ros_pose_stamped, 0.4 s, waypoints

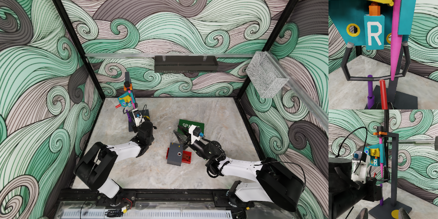R 256 -13 274, 60 76 25, 79 -62 0, 33. L 391 220 209, 88 47 -6, 47 -88 7, 5. Camera -123 49 879, 64 1 -77, 0 -100 0
right_pose: {position: {x: 0.2564, y: -0.0126, z: 0.2738}, orientation: {x: -0.549, y: -0.268, z: -0.713, w: 0.345}}
right_gripper: {position: 0.0334}
left_pose: {position: {x: 0.3909, y: 0.2201, z: 0.2093}, orientation: {x: -0.698, y: -0.200, z: -0.672, w: 0.145}}
left_gripper: {position: 0.0052}

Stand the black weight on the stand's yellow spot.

right_pose: {position: {x: 0.2564, y: -0.0125, z: 0.2738}, orientation: {x: -0.549, y: -0.268, z: -0.712, w: 0.345}}
right_gripper: {position: 0.0337}
left_pose: {position: {x: 0.4040, y: 0.1985, z: 0.1476}, orientation: {x: -0.718, y: -0.169, z: -0.657, w: 0.156}}
left_gripper: {position: 0.0005}
